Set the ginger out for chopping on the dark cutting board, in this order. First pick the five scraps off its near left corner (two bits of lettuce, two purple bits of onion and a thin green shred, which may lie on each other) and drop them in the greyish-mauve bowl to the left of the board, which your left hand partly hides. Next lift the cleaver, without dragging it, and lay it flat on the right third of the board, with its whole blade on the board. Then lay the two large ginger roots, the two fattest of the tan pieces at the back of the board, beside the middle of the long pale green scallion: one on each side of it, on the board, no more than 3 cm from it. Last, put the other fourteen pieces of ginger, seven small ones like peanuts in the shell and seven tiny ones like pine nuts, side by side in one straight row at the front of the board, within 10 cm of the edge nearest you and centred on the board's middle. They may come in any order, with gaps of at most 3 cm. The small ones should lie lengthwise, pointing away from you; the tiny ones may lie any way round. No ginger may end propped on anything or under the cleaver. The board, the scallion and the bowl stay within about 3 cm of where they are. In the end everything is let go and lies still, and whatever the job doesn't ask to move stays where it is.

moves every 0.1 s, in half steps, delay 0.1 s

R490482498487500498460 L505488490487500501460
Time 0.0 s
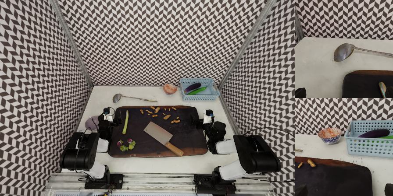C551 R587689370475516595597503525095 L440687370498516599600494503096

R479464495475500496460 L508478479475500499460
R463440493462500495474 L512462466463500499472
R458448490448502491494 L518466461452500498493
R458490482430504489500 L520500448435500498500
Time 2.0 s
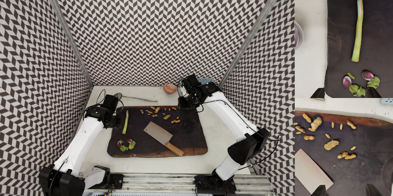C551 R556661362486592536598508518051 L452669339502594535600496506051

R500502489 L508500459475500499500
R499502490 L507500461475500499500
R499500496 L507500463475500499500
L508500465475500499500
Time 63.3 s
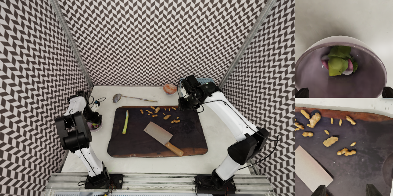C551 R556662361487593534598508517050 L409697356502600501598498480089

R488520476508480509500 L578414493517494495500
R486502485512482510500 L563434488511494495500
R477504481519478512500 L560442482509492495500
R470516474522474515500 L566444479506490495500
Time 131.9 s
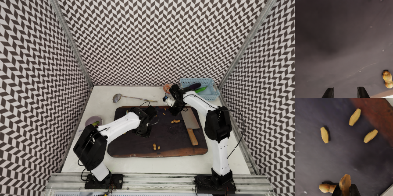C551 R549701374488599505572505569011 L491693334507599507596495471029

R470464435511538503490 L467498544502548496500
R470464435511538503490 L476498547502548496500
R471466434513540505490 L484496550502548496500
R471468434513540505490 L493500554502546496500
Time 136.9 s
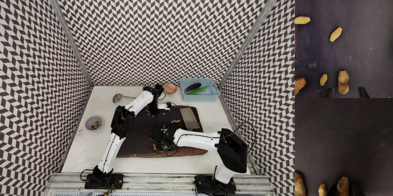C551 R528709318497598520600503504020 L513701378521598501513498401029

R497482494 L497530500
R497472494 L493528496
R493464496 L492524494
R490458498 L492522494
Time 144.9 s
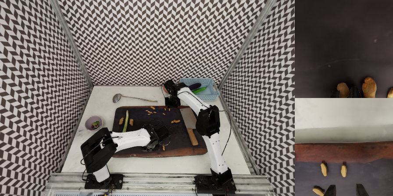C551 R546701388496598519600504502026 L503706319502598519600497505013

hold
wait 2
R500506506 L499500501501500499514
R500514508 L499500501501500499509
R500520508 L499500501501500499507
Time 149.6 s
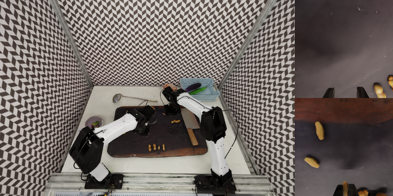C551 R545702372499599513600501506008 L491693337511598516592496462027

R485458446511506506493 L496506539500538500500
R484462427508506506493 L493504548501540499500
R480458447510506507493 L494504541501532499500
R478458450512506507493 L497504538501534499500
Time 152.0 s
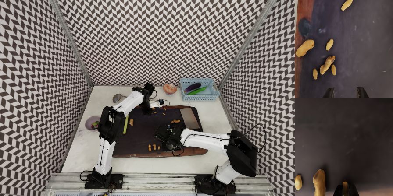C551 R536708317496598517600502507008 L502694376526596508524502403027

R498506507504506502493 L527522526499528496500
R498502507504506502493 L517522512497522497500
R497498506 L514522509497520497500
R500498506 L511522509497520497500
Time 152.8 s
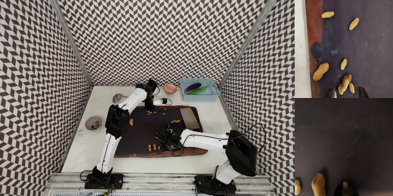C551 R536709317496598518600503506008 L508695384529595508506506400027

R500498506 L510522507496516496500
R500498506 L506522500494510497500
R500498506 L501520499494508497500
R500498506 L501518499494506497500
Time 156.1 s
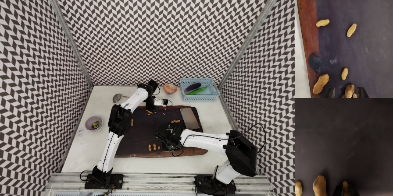C551 R536709318496598519600503504010 L510698385532595503497504400027

L514524506
R500492500 L511526506
R500484500 L508532506
R500484500 L507528502
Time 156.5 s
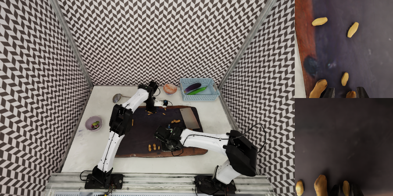C551 R535708318496598519600503504017 L511702386531595502497503400027

R500478500 L506526497
R501476499 L506516500
R501472499 L504514499
R503472500 L503516497
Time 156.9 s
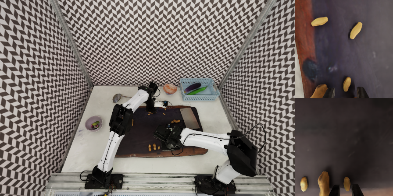C551 R535706318496598519600503504017 L511704386532595503497504400027

R504472499 L503518494
R503472497 L503516494
R503472497 L503518494
R501478499 L503516494
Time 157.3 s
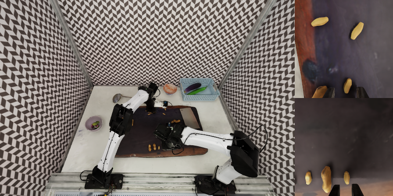C551 R535703318496598519600503504017 L511704386532595503497504400027

R503484500 L503514494
R503490500 L502514493
R501492499 L502514493
R500492500 L502510496
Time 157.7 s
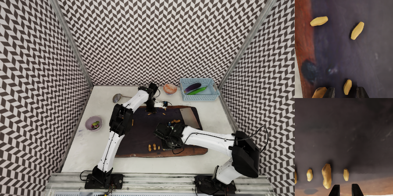C551 R535701318497598518600502504017 L511705386532595503498504400027

R500492500 L503504500
R500492500
R500494500
hold
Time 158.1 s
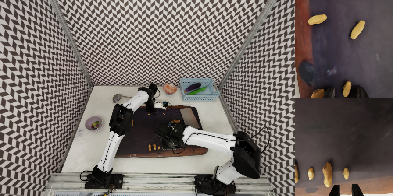C551 R535700318496598519600503504017 L511706386532595503498504400027

L502502496
hold
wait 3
L501500499500502500473
L501500499500502500473
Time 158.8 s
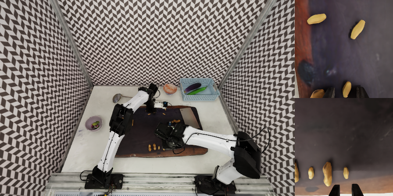C551 R535700318496598519600503504017 L511706386531595503498504400020

L500500500503500500489
L499500501503500500493
L496498501503500500493
L496498501500500500493
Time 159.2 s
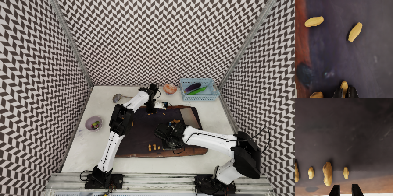C551 R535700318496598519600503504017 L512706386532595503498504400008

L496490501
L496480501
L497460503
L498438504
R505494511499512501513 L496436493501486501493
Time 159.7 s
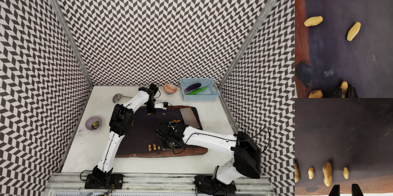C551 R535700318496598519600503504017 L512705385531595503498504400008

R511488523496526504513 L491450478497472503493
R521484543494540505507 L483464450493458504493
R532484555493548507500 L482446440497450503493
R539492559489550505500 L485430443503444500493
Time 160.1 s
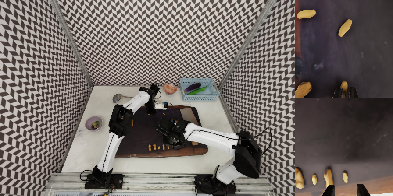C551 R537697323495598519599507492029 L510704379526597500509497400008

R541498558487550504500 L489424453509442497493
R538506555486550502500 L489436456510440496493
R536508554484550504500 L485450451509438497493
R535512555484550504500 L485456451509436497493
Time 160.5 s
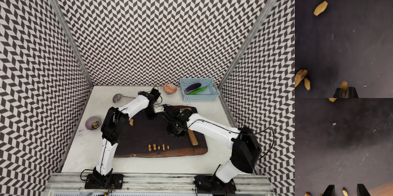C551 R542694334496598518593510466029 L507699366522597504534496406008

R535514555486552502500 L486456453510436496493
R535518555486552502500 L486458453511436495493
R535520555486552502500 L486460453510436493493
R536524556484552501500 L485466451510436493493
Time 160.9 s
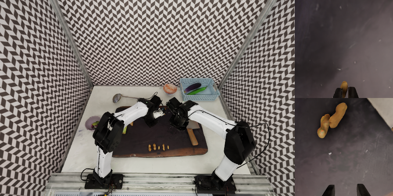C551 R547694344497599514581511442029 L504698354517598509558497419008

R536526556484552501500 L486468453513434493493
R535530555484554501500 L485472451513434493493
R536534554484554501500 L485474451513434493493
R533538543484552501500 L483478453514434492493
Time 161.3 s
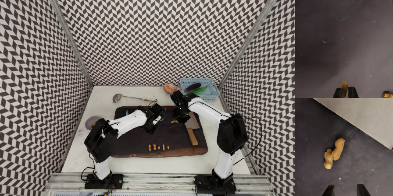C551 R551696356498599511562510422029 L502698341513598514578499438008

R527540535484550501500 L480482453514434492493
R518532513486534500500 L479486451516434491493
R508524500487520498500 L482486451516432491493
R503518492490510498500 L482490451517432489493
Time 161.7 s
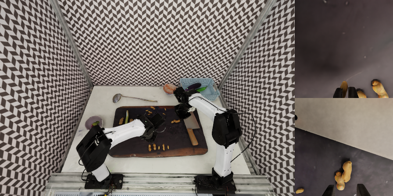C551 R554698363499600508544508411029 L499699329508598519592500461008

R502518490492506497500 L483492456517434489493
R502520490492504497500 L485490475516448491493
R503520489492504497500 L488490484516450491493
R503518492493502498500 L489492488516452491493
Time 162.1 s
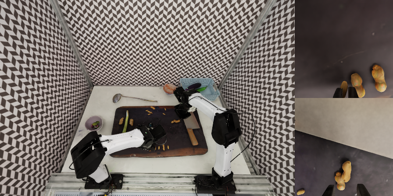C551 R554699362499600507541507409029 L498701320504597524599500485008

R502514493 L489492491514460492493
R502508496 L493496501512472492493
R502506496 L497498514512482492493
R502504496 L498500516511488495493
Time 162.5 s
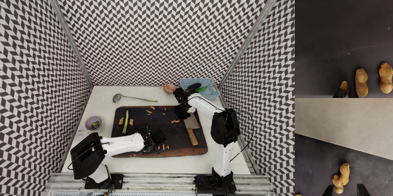C551 R554700362500600505541505409029 L497704316501596527600499501008

R502504496 L501500516510492496493
R502504496 L501500516510496496493
L500504514509496497493
L497510511507498499493
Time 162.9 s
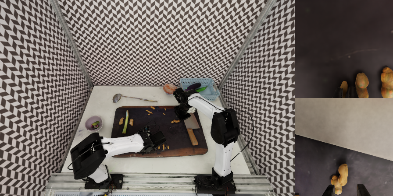C551 R554701361500600504541504409029 L497706316502596528600496504008

L498506513506498500493
L498502513506498500493
L497502511507498502493
L497502511507498502493
L495502513507498502493
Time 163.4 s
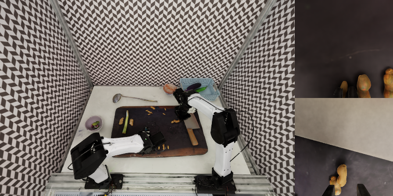C551 R554701361500600504541504409029 L497706316503596528600496504008

L497500511506498500493
L497502511504496502493
L495502513504496502493
L497500511504498502493
R501506507500502500500 L497500511504498502514
R503512509 L497500511504498502509
R504518510500506500500 L497500511504498502507
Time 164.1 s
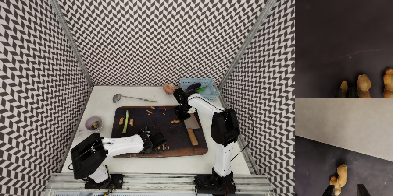C551 R554701361500600504541504409029 L498706317503596529600496504013

R504522510500506500500 L493500510
R503530509500506500500 L494492508
R501538504 L494482508
R501530504 L494482505
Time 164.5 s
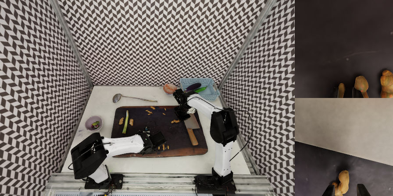C551 R555704362500600504540503408029 L498706317503595530600495504017

R500520506 L496472507
R500510508 L496466507
R500508506 L498460507
R501510504 L503456509
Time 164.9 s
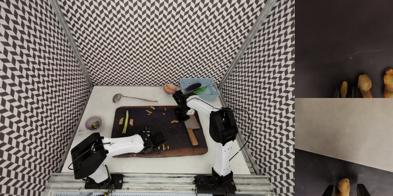C551 R555707362500600504539503408029 L497706317501596529600497504017

R501510501 L503454509506498497500
R501510501 L501452510506498497500
R501510501 L501450510507498496500
R501510501 L501454510506498495500
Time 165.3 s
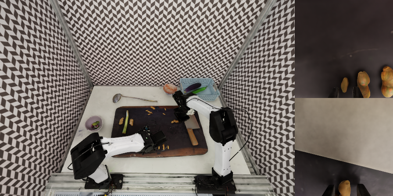C551 R554708362500600504539504408029 L497704317500596528600498504017

R501508501 L501460510506498495500
R501508501 L501466510506498495500
R501506501 L503468509504498496500
R501506501 L504468510506498495500
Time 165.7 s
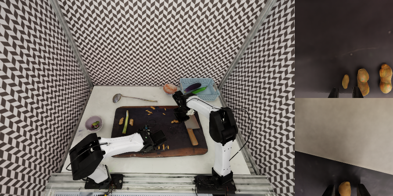C551 R554708362500600504539504408029 L497702317500596529600498504017

R501504501 L505472509506498495500
L500484506
L497496503
hold
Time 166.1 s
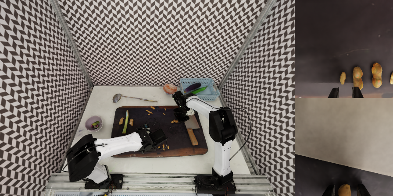C551 R555709362500600504538503408029 L498698318503595531600495504017

hold
hold
hold
R500498500501500499488
R500498500501500499488
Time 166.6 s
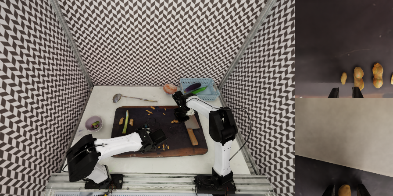C551 R555709362500600504538503408026 L497698318503595531600496504017

R500500500500500500490
hold
R500500500500500500495
hold
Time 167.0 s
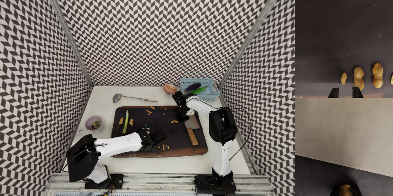C551 R555709362500600504538503407014 L497698318503595531600496505017

R500498500500500500495
hold
R500500500500500500487
hold
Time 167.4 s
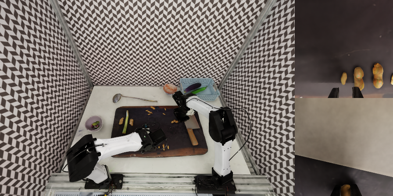C551 R555709362500600504538503407013 L497698318503595531600496505017

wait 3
R500490500
R500482500
R500460500
R500440500
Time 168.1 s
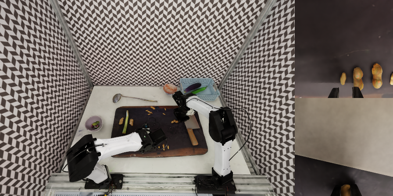C551 R555708362500600503538503407013 L497698318503595531600495505017

R498440489503486500490 L502494520499492496517
R494446473500472500490 L506488541497482491517
R492454456500462500490 L512484565498476489510
R486456447500458500490 L523480577496476484500
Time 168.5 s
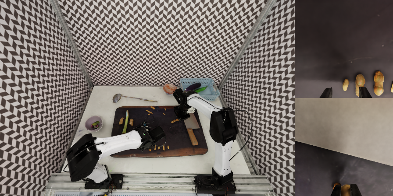C551 R555703362500600504542504409013 L496697322502595532599494511033

R482462443501456499490 L526482574496480484500
R481466444501456499490 L527486576495482483500
R482470446503456500490 L530488576496482481500
R485472449503458500490 L529490575495484483500
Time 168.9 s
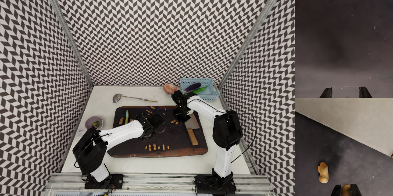C551 R552699354499600503559503419013 L498695336503595532596489525033

R486474450503458500490 L530490576495484483500
R485474451504458502490 L530492579495482483500
R485478451504458502490 L529494575495482483500
R483480453504458502490 L527496576494482481500
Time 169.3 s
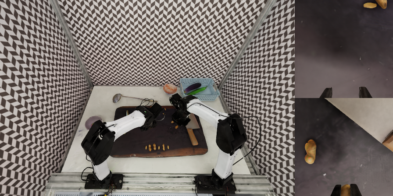C551 R551698347499600502573502431013 L501694350505595532592483536033

R480482455504456502490 L527498576494480481500
R480484458506458503490 L526498574494480481500
R480488455506458503490 L526502574492480483500
R480490455506458503490 L525506573491480484500
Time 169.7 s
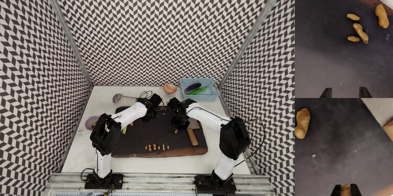C551 R549697339499600501584501446013 L504693364509594533585475547033

R480490458507460504490 L525506570491480484500
R479494460507458504490 L523510569491480484500
R479496460507458504490 L522512567489480483500
R479498463507458504490 L522514567488480484500
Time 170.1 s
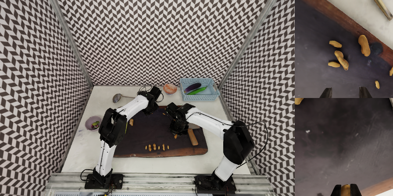C551 R547698332499600500593501463013 L506694378511594533577471557033

R476504454507454504490 L521518566488478484500
R476506451507452504490 L519522556488478484500
R480502464507460504490 L515520530488484487500
R480504472508460506490 L511516506489490491500
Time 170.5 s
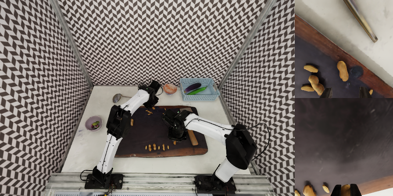C551 R545701324499600499599501483013 L508695391514593534567466566033

R482508478508462506490 L509510492489496494500
R487506480507466504490 L513504491493500496500
R489508491507476504490 L513504493493502496500
R491508503508486506490 L513508493494502497500
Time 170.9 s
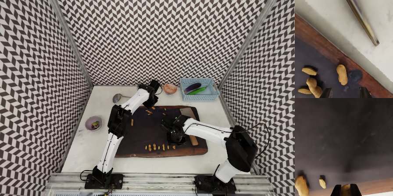C551 R544704320499600499600501498013 L508696392514594531564467570033

R494512505507492504490 L513508493496502496500
R496512504507494504490 L510510493494502497500
R494510505507494504490 L507506496
R496514504506494503490 L504506496
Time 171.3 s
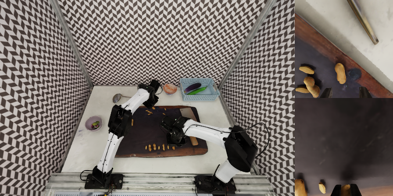C551 R543706320497600500600503501013 L509696392516594530563467570033

R496514504504494502490 L503502497
R496512504504494502490
R497510503503494500490 L500496500
R499506501503494500490 L499496501
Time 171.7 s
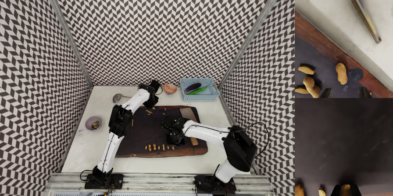C551 R543708320496600501600504501013 L510697391516594529563468570033

L499496501
L499496501
L500496500
L500496500
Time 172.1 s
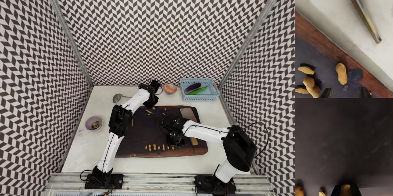C551 R543708321496600501600504502013 L510697391516594529563468570033

hold
hold
hold
hold
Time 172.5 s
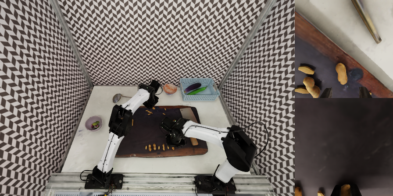C551 R543709321497600502600503503013 L510697391516594529563468570033

hold
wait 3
R499500499499502501514 L506504503
R499500499499502501509 L512510507
R499500499499502501507 L512516507501498499500
